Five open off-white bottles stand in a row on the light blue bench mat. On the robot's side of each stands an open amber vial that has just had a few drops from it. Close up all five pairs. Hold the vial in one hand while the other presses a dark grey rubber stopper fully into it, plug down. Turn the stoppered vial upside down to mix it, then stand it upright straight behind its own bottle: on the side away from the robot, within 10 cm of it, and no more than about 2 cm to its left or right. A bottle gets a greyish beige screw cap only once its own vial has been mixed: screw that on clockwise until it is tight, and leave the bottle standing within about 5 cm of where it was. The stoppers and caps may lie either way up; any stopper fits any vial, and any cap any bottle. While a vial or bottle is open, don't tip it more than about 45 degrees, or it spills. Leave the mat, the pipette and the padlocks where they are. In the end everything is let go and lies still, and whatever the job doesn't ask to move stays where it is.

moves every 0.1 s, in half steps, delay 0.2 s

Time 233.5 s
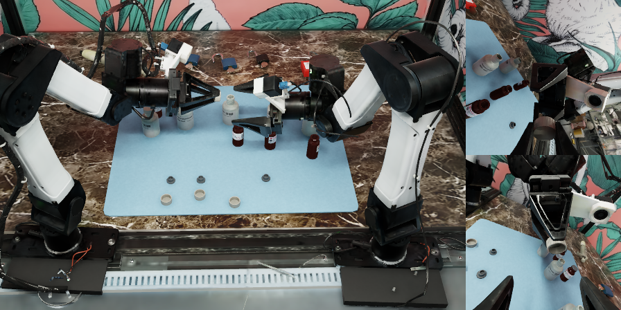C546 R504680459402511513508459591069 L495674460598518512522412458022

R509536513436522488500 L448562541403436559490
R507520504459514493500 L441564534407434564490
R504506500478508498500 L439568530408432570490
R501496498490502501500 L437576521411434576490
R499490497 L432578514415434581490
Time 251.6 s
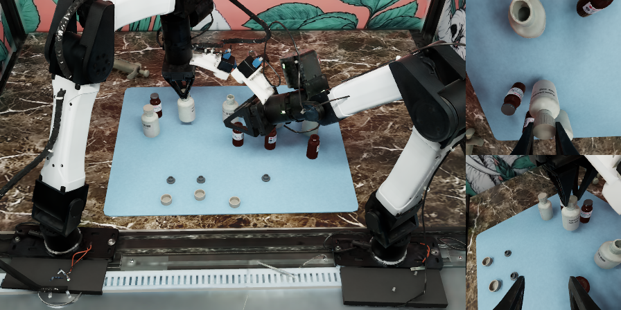C546 R502689458420552530546522586044 L476693484503600501495501400022

R599578411441514387500 L493526493496500510490
R597578415446510388500 L491526492495502508490
R595572418450508392500 L492526490495502508490
R588574428460506410500 L492524490495502508490
R579574439469504426500 L494516494497502505490
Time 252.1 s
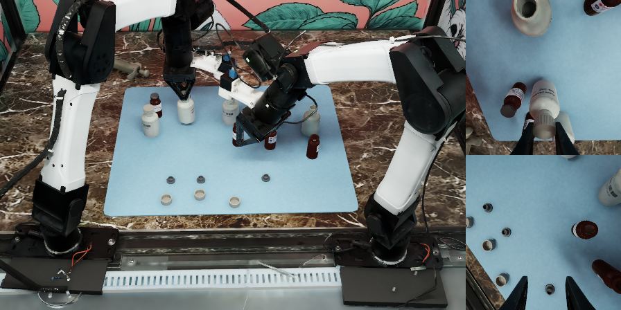C546 R510698449464592514562512577039 L476695484502600502497502400022

R564566451478504448500 L497506498
R546552465485502467500
R531530477490502482500
R527522477490502486500
R525520476490502486500
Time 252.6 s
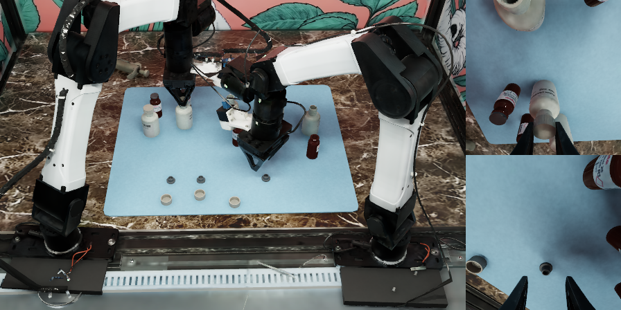C546 R518708443495600503565501576039 L475698483499600500496500400022

R525520476490502486500
R523520474490502486500
R523520474489502488500
R521518475489500488500
R516510482491500492500
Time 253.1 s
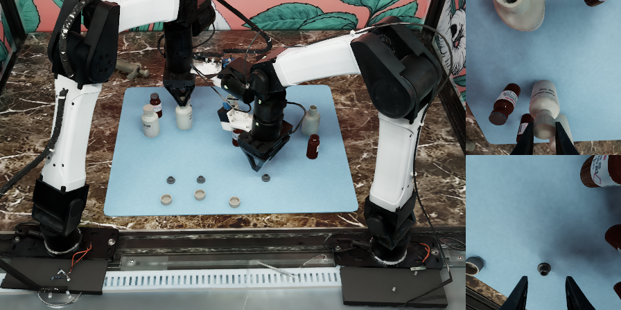C546 R518709443496600503566500575039 L475698483499600500496500400022

R510504488494500494500
R505500492
R503500495
hold
hold
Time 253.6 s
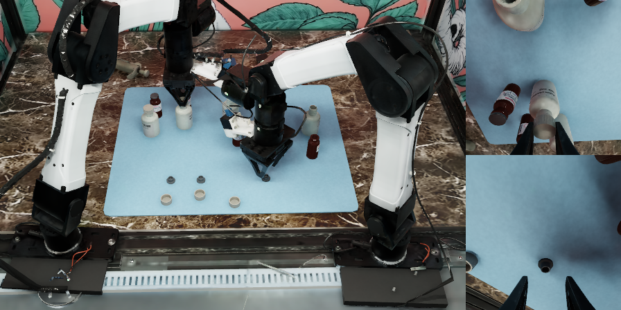C546 R521710441501600499566500575039 L475698483499600500496500400022

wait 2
R500512500
R501524498
R500530500
R494530506
R489518510504500505500
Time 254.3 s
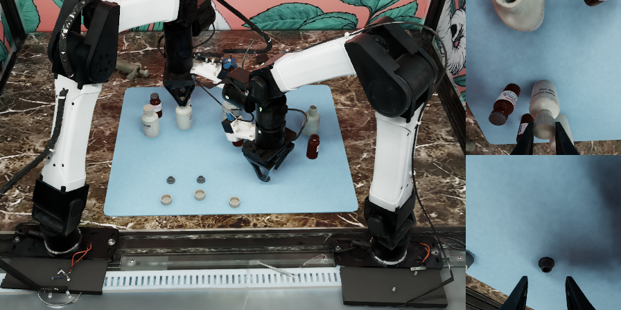C546 R522712439503600498566500575039 L475698483499600500496500400022

R488508511506500506500
R489500510504500505500
R490500508504500505500
R490498508
R490498508
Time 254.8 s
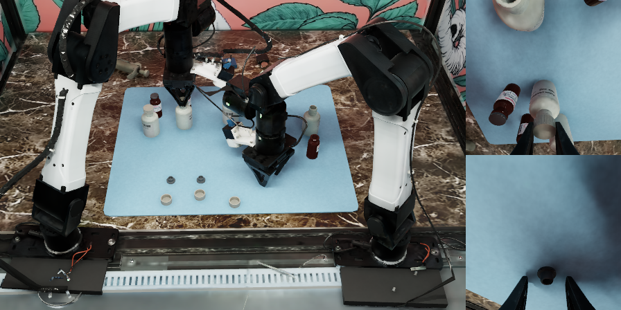C546 R522716439503600498566500575039 L475698483499600500496500400022

R493498507
R495498504
R496498502
hold
hold
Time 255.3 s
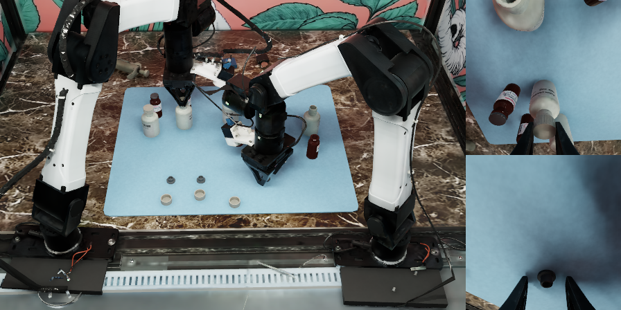C546 R521716440501600499566500575039 L475698483499600500496500400022

hold
R500498500500500500462 L502504501
R500498500500500500462 L502508501
R477468507502498515484 L500508500500500500523
R456440513505496529491 L500508500500500500523
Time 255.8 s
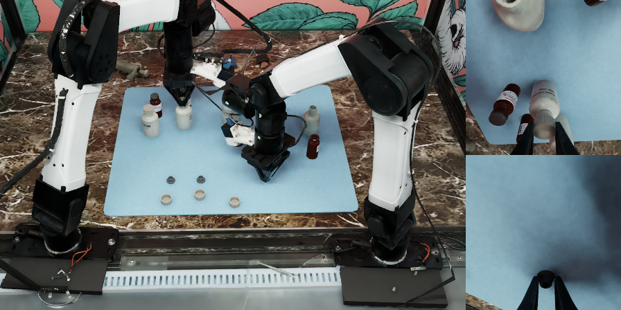C546 R521715440501600499566500575014 L475698483499600500496500400022

R448414522514486556491 L517478499498500489519
R444394533524476582491 L534446498498498477500
R453392537533466597491 L551422490498486451500
R462402537541458599491 L561408479496472429500
R458406537556448599491 L560414458485458412506
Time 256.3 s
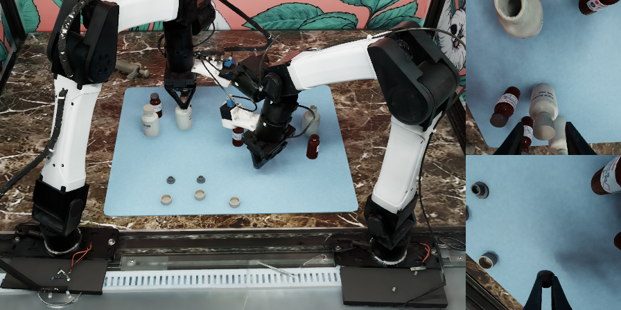C546 R516705442476597505562511578010 L477696483505600499496500400043

R453398541570440599491 L557428448474450403506
R453390541587436595491 L560442443460454399524
R455380540599436591491 L567442443453462395521
R462382533610436581491 L569434444446474395514
R468380527617438574491 L566428445443486395500
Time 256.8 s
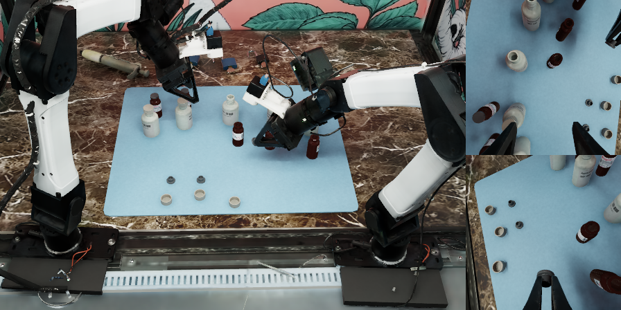C546 R515694448428567518534513593010 L483683471552585496519484403063

R473384521620442564491 L566426459453500402500
R479392515621446555491 L562428473466510408500
R483408513613454546491 L568448472464510430500
R487418513607462540491 L568468463457508452500
R473438509586468533491 L561478468462508471500
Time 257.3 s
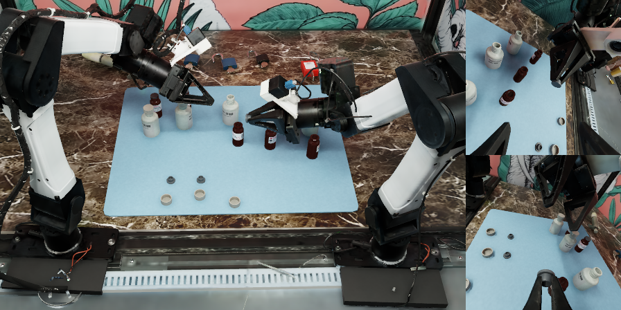C546 R511683454405524517509467594010 L492678460588544483511445417072

R463456503567472526491 L552484474471508482500
R458458499548480518491 L534482495484506488478
R457454501538488515491 L518488502492504490478
R472454503529494511491 L511496502494504494488
R486468508521498508491 L509500501496504495500
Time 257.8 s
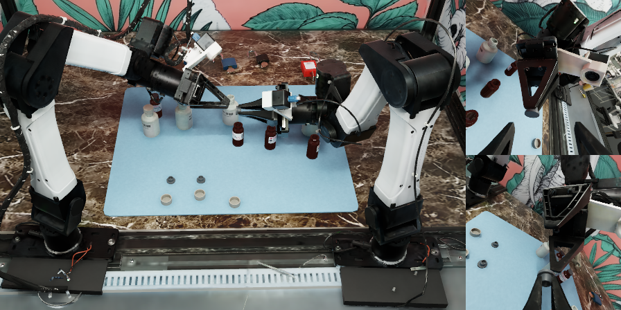C546 R505680455400506506501439579010 L500676454593528476502430429057

R495478511515500507491 L509502501496504495500
R496480510513502506491 L509502501497504493500
R496480510511502505491 L507504500498504496500
R496480510511502505491 L506506499
R497482508510502504491 L501504498
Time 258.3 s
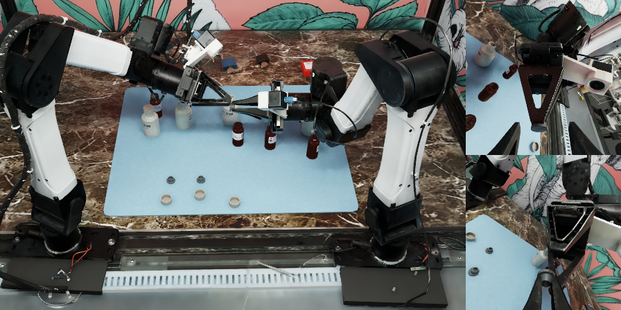C546 R503678455400503504501433575010 L501675455593526475501429430050

R498488506506500502491
R501494503
hold
hold
hold
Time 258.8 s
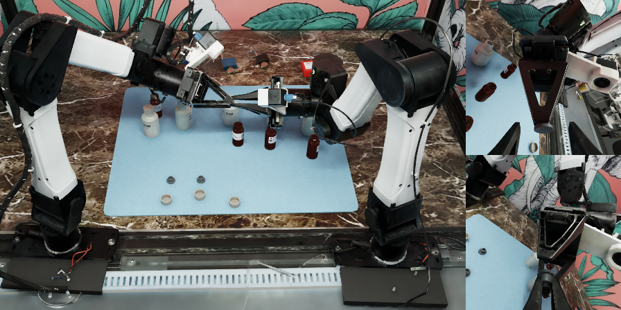C546 R502675456400501504502430572010 L502675455593525474499428430050

hold
hold
L499502502
hold
L496502502
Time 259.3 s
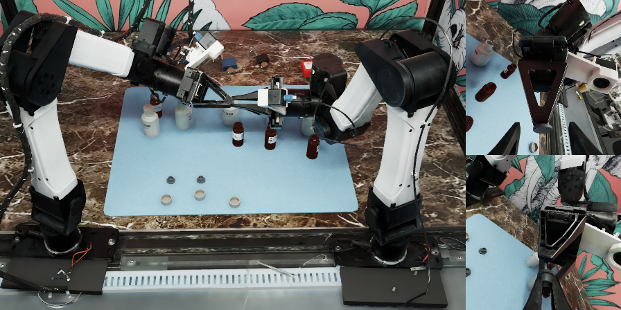C546 R502676456400501504502430572010 L502675455593525474499428430050

hold
hold
hold
hold
hold
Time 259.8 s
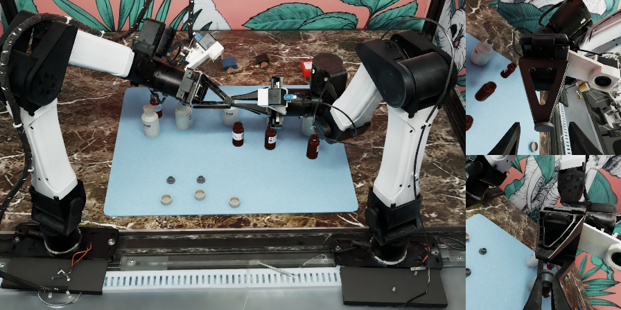C546 R502675456400501504502431572010 L501676454593525473499428430050

hold
L501498503
L501498503
L501498503
L501496503
L501494503
L499496502
hold
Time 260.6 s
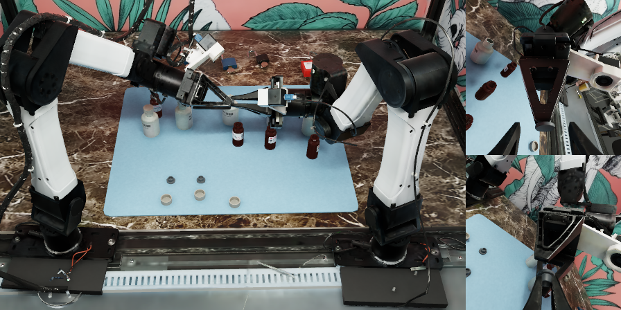C546 R502675456400501504502431572010 L501676454593525473499428430050

hold
hold
L499500502500500500460
L499500502500500500460
L499500502500500500468
L499498502501500498483
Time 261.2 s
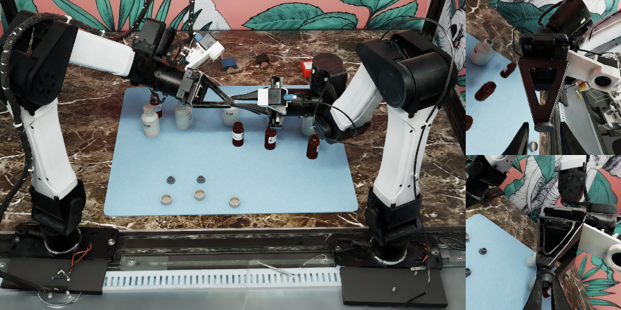C546 R502675456400501504502430572010 L501676454593525473499428430025

L499498502501500498483
L499498502501500498483
R500500500500500500531
R500500500500500500531
R500502500500500500523
R500502500
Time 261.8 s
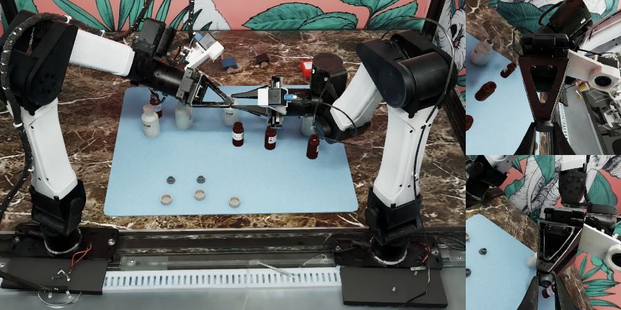C546 R502675456400501504502430572028 L501675455593525473499428430017

hold
hold
L477508502492496509490
L454514506483492520490
R505508522487528501500 L465522514453476544490
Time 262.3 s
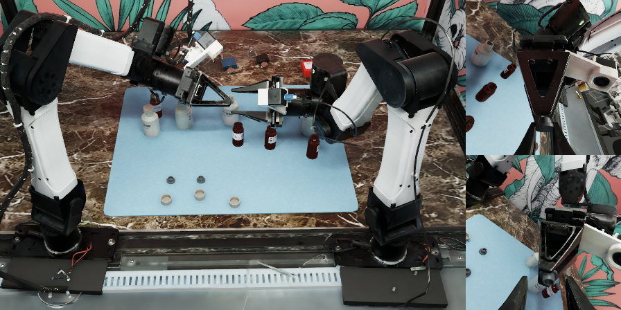C546 R502675456400501504502430572039 L501675455593524473499428430017

R511516542476554501500 L486530515428466565490
R524530541456576503507 L505546515408454586490
R532534532444586507506 L511558516397444598490
R541528526443592516505 L506568513395434609490
R547524527443596523500 L500572512398426616490
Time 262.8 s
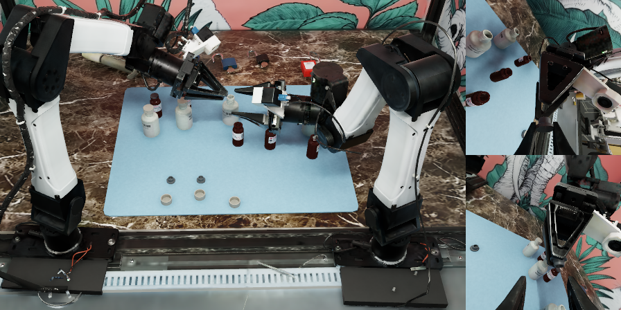C546 R504679458403504525518440578044 L499675461589541478527415454017

R548530528449596529500 L491570511408420619490
R550532529456598532500 L483570508417416623490
R544542523462592530500 L473570504429414628490
R538546515466588528500 L467566500439414630490
R533542511472584530500 L472564496453422615490
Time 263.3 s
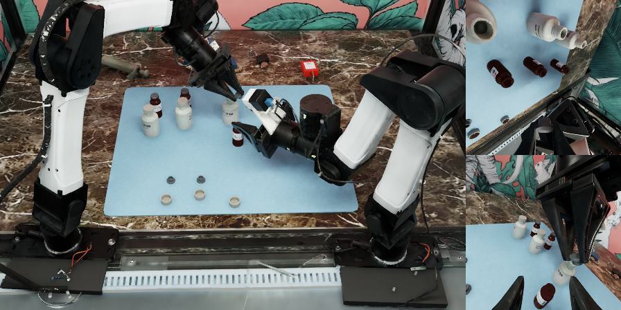C546 R507687457425513565560469574047 L507682468562575478578440516017

R527530510477582533500 L473562490462432597490
R520516525482574536500 L466558476473450573490
R516506534488568537500 L461552468481466552490
R520512539491550525500 L457536468487480539490
R519520533493534515500 L462524474491488530490
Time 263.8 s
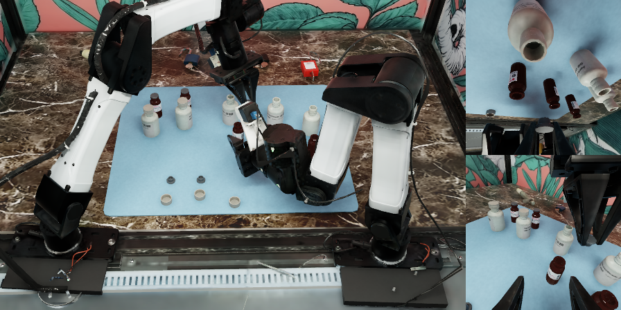C546 R506696456452520586585486551047 L512691472531592476584485553017

R517516522497520508500 L466516479494492525490
R510508514500512504500 L466514479493494522490
R511502509501508503500 L469514478493496522490
R509496508501508506500 L469514478493496522490
R507496507502506504500 L472510480494498517490
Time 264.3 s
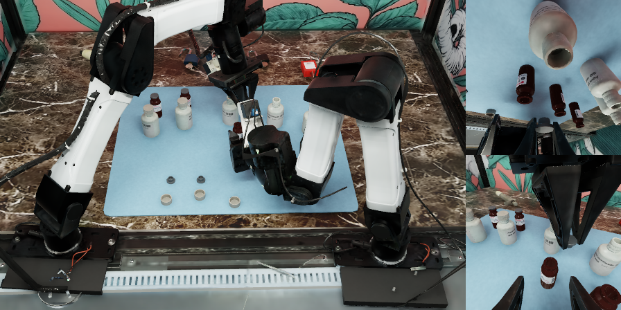C546 R507698461467520592594496534047 L511693471526594476580493559017

R507496507502506504500 L478508482494498513490
R506496506502506504500 L486504489496498507490
R502496504 L493498496
R501496503 L500494500
L502494501
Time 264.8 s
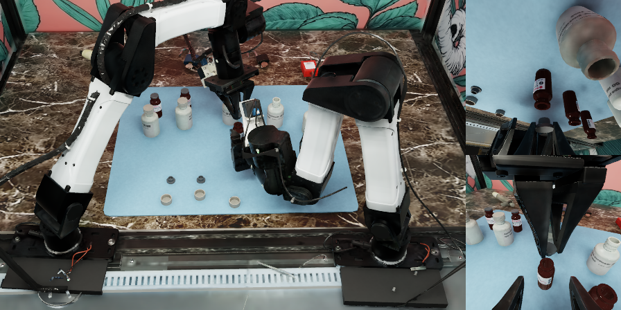C546 R508698461470520593595497531047 L507696468518595473580502560017

L502494501
L502494501
L502494501
L502494501
L502494501
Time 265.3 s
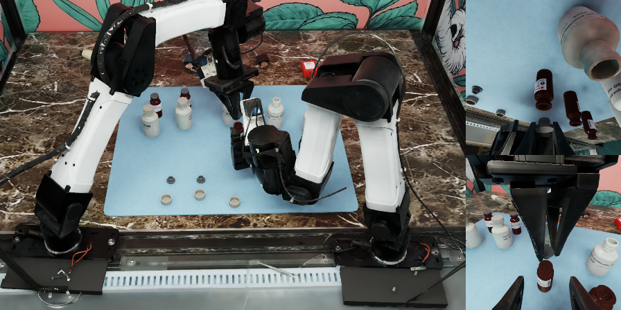C546 R508698462470519594595498530047 L507696468517595473580503561017

L502494501
L502494501
R495520508499498502500 L503500499
R492538516501496503500 L504506498
R490554527499498502500 L506510499
R489552533502496501500 L509514501
R481520533504496505495 L511508502
R481498530505494508495 L511502502
R483484515504492505500 L512496503
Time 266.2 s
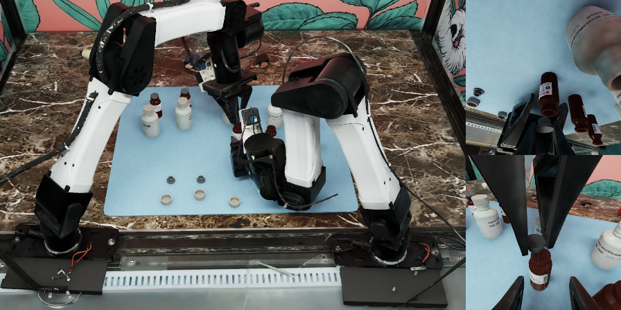C546 R509709466473522594596496528046 L506698467516594472580504560017

R487488506503492502500 L512494503
R489496498501492498500 L511494502
R490496496501494498500 L511496502
R492496497 L508496503
R492496497 L506496502
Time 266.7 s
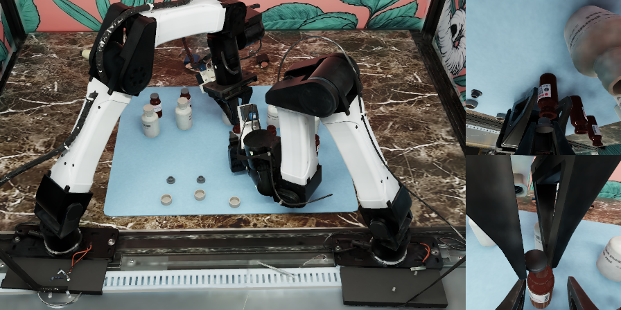C546 R507708470472519594596499529043 L506699467517595472580503560017

R494496498 L503496502
R497496498
R497496498
R498496499
hold
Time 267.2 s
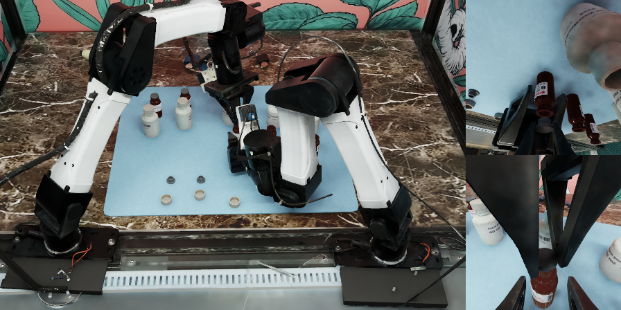C546 R506708469471520594595497531043 L507698467518595473580502561017

hold
hold
hold
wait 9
R502502501500500500460
R502502501500500500460
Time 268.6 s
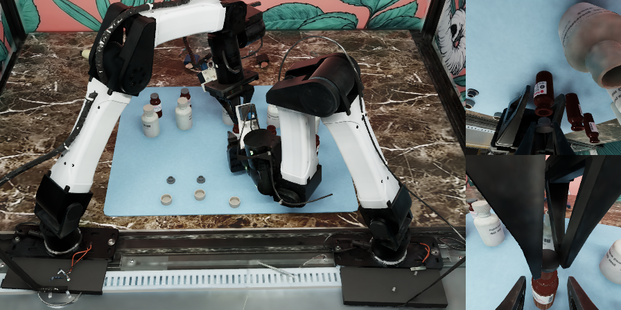C546 R506708469470519594595498531043 L507698467519595473580502561017

R503502499500500500477
R501502498500500500477
R501502498500500500477
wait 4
L501504498
L501504498
L501508498
L501512498
L501512498
L501514498
L499520497498500503490
L498526496498500506490
L498520496498500503490
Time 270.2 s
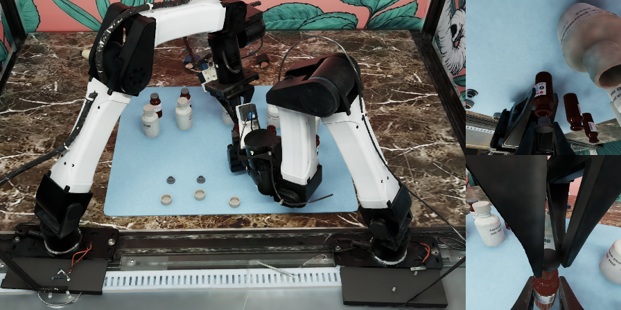C546 R506708469470519594595498531025 L508698467519595473580501561017

L499514497
L500514496
L500514496
L499514497
L499514497
L499514497
L499514497
L499514497
L499514497
L499512497
L498512499
L498512499
L498510499
L497506501
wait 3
L500486500
L502468501
L502468501
L500472500
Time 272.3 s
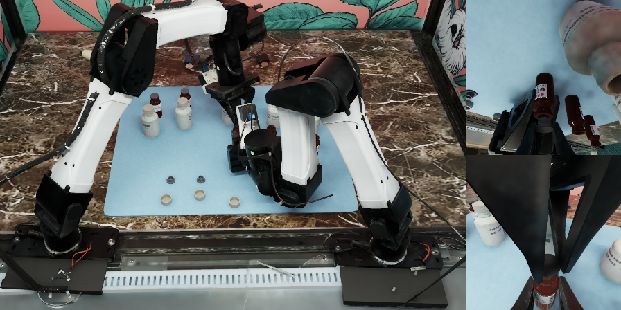C546 R506708469470519594595498531025 L508699467518595473580502561017

L494488494
L493496496
L495502497
L495506497
L495508497
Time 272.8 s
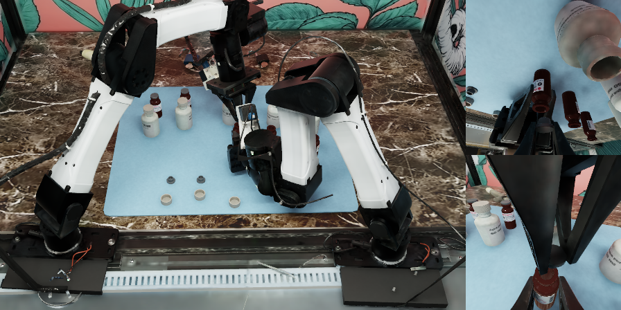C546 R506708469470519594595498531025 L508697467518595473580502561017

L500504500
hold
L501494503
L502494501
L500492500
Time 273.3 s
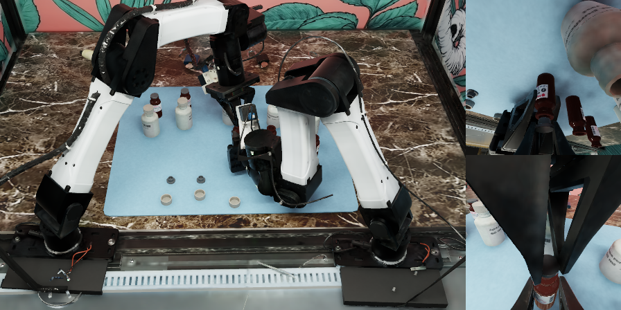C546 R506708469470519594595498531025 L507699467517594472580504561017

L500492500
L500492500
L500492500
L500492500
L500492500
L500492500
L500492500
L500494500
L500492500
L500502500
L497510501
L494522498500500504490
L489534498497502508490
L484556495493502515490
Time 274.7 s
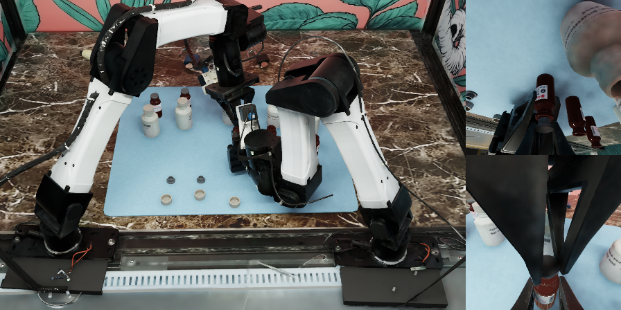C546 R506708469470519594595498531025 L507700467518595473580502561017

L477576492490502520490
L466600486486502526490
L457626482484502533490
L447646476480504539490
L500500500500500500490
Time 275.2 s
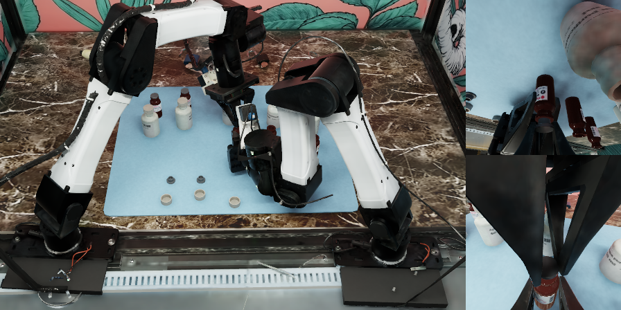C546 R506708469470519594595498531025 L507700467518595473580502561017

hold
L503494502
hold
L501498503499500502517
L501500503498500503517
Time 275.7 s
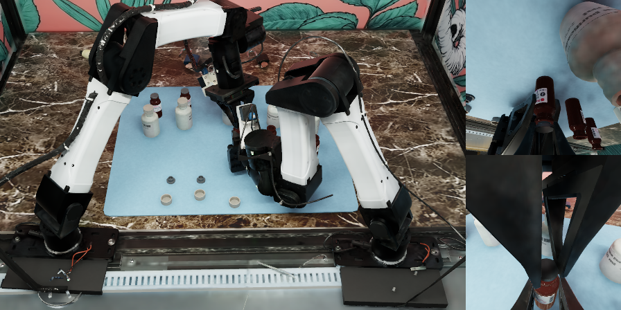C546 R506708469470519594595499531025 L507701467518595474580501560017

L501500503498500503515
hold
L499506502
L498510499
L498514499
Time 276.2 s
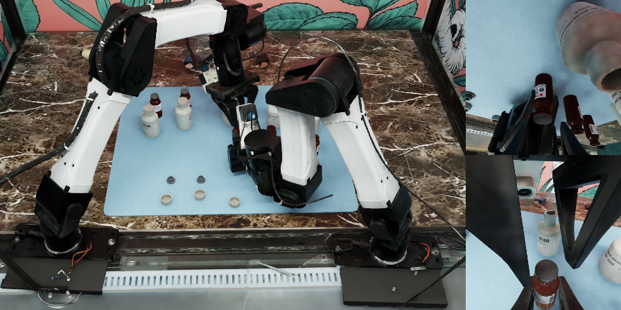C546 R507708469471519594595498530024 L508699467519595475580500560033

L500514500
L500512500
L498506499
hold
hold
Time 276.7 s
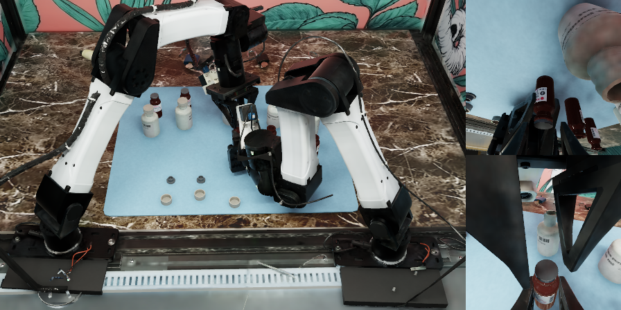C546 R507708469471519594595498530024 L508700467517595473580503560033

hold
R500498500 L500490500501500498511
R500494500 L500480500501500498511
R500494500499500502523 L500472500500500500506
R498494499499498502523 L502464501
R500488496500500500520 L500470500
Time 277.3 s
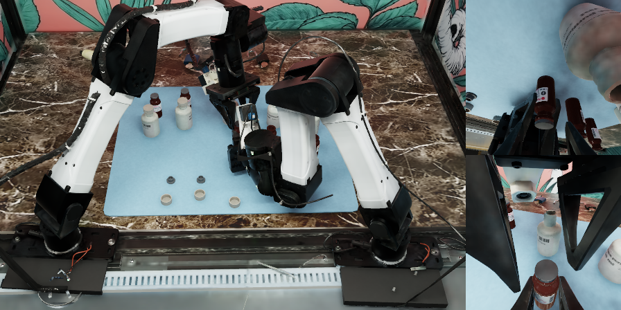C546 R507708469471519594595498530025 L508700467517595473580503560043

R504478493 L496482495
R512466470500500500500 L494494494
R522458447 L498496496
R540450437494502494500 L499500516520516506500
R555446443489506491500 L497506534543532511500
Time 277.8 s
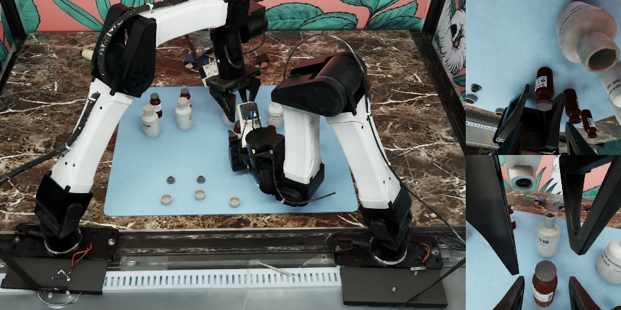C546 R507705467470519593595497531046 L508695467517595473580503560044

R579454472480510483500 L502504530560558514500
R591472494474512474500 L509500523569578515500
R603502506464510463500 L506490506562582514500
R610524510454506457500 L503476502556580509500
R609526507446502459500 L500472512547564504500
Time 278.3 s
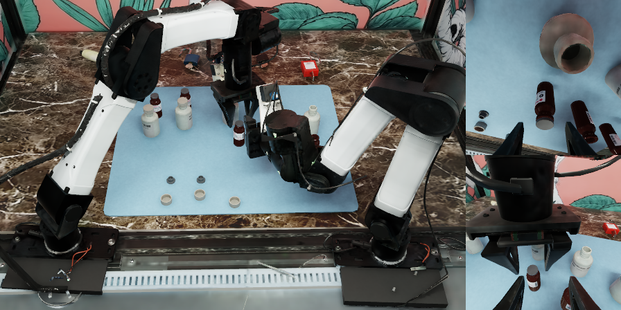C546 R517687461472521594596500529046 L507700467501600490593502536043

R621514515442506461500 L487480509536552506500
R654500522437516465500 L472500496519538515500
R683490529432528469500 L450522482507526523500
R665472524440524483500 L452532474497518524500
R605478498441502496500 L481520493504510509500
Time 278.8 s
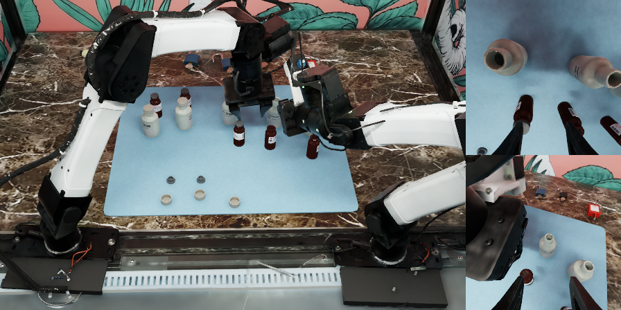C546 R539684466479552583596495528047 L511699469504599516600495506045

R558506480448490500500 L498502506507508500500
R530516474458488502500 L502498508508506498500
R505516473473488502500 L505494510508504495500
R495506478485488502500 L505492510508504495500
R494500487492492502500 L505492510508504495500
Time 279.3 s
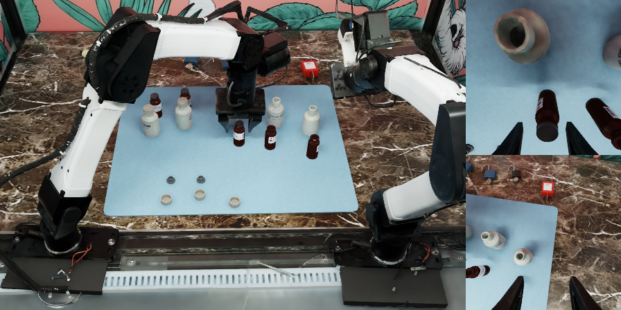C546 R561678472491572569599498516047 L506704466496599513600504501045

R497494493496494502500 L504492509508504495500
R497492498 L504490509508502495500
R497490501 L505488508507502497500
R497492501 L505484508505500496500
R500496500 L502484504
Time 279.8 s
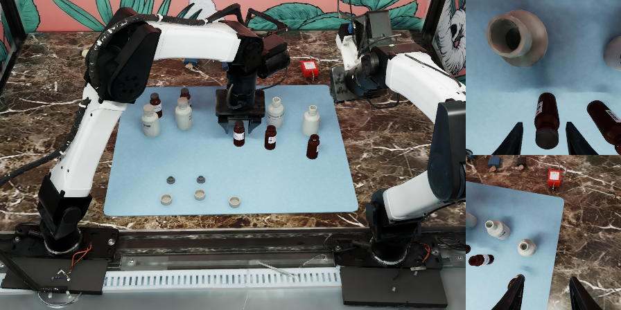C546 R560679469487576564598500520047 L506705466496599514600504500045

L503486502
L502492501
hold
hold
hold
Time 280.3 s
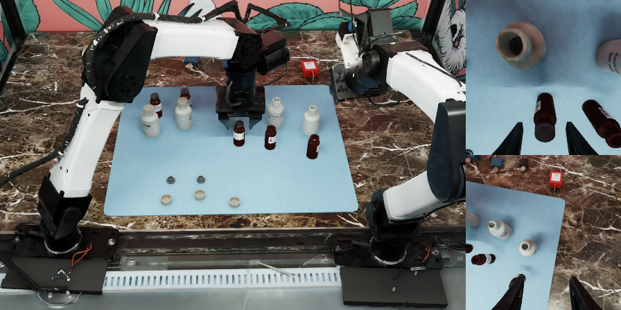C546 R560678469486576564598500521047 L507703467498599516600502499045

L500500500500500500460
L500500500500500500460
L500500500500500500476
L500500500500500500482
L500500500500500500482
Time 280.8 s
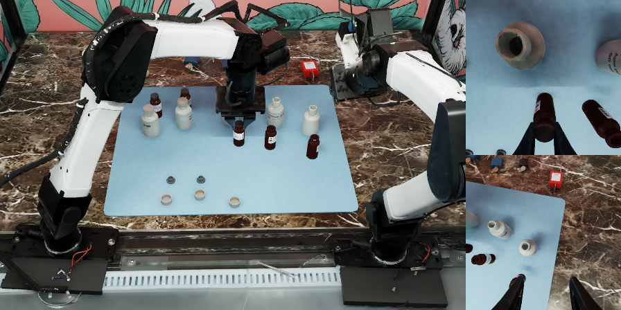C546 R560678469486576564598500521047 L507703467498599516600502499019

L500500500500500500482
L485472490496500507490
L470446481489500514490
L516386515505500492490
L568344550524500466490
L610334588546502439490
L628342607558504423490
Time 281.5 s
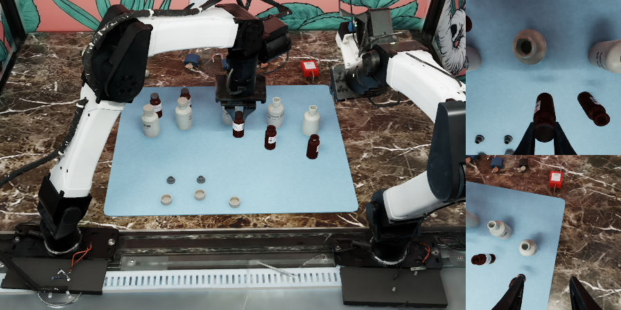C546 R560678469486576564598500521047 L509692468500598518600500500019

L622344613566506419490
L624320621576506411490
L608284613582504405490
L588252608586502401490
L559224590591500401490
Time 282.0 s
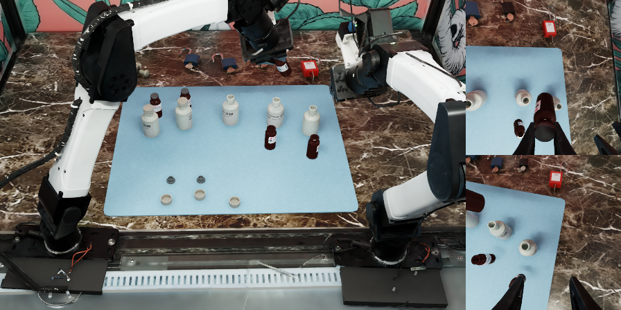C546 R560678469486576564598500521047 L530667484540579546591460490019

L535202572594500401490
L503190544595498402490
L476180523598498401490
L443182492598496401490
L416182468600494402490
